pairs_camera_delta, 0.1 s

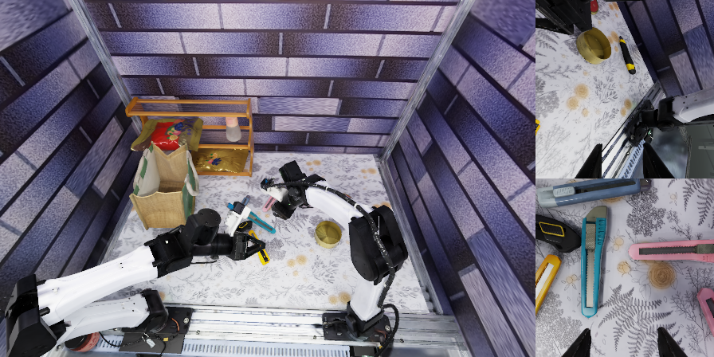R 43 113 874, -35 39 85, 55 -65 52, 51. L -27 189 668, 87 15 47, 48 -10 -87, 32. Camera 849, 0 -63 -77

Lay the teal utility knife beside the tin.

R: position x=-51 y=+24 z=+12 rotation rx=-6.3 ry=+8.5 rz=-1.6 grip=-7 | L: grip=-1
